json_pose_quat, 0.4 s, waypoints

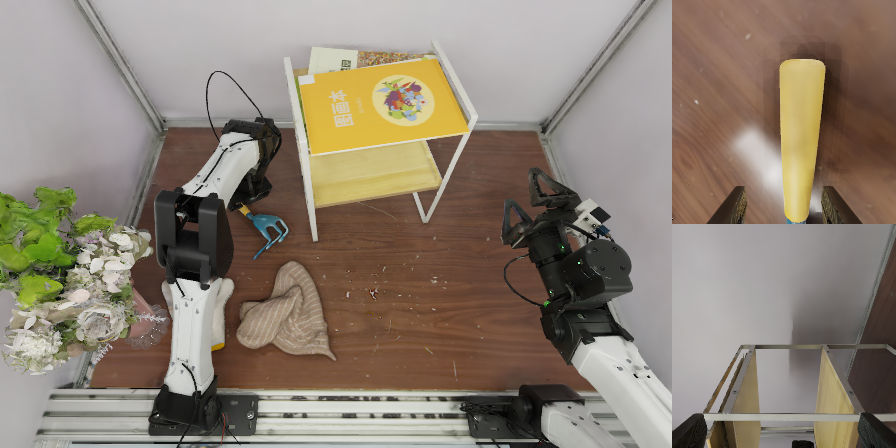R 355 -278 259, 99 13 -1, 0 -3 -100, 92. L 458 291 37, -3 38 -92, 63 -71 -31, 46. Camera 9 58 769, 47 0 -88, 1 -100 1
{"right": {"position": [0.355, -0.278, 0.259], "rotation": [0.523, -0.538, 0.462, -0.473], "gripper": 0.092}, "left": {"position": [0.458, 0.291, 0.037], "rotation": [0.188, -0.922, -0.334, -0.050], "gripper": 0.046}}

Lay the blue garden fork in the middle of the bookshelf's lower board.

{"right": {"position": [0.351, -0.278, 0.269], "rotation": [0.537, -0.523, 0.456, -0.481]}, "left": {"position": [0.458, 0.290, 0.020], "rotation": [0.183, -0.924, -0.330, -0.059]}}
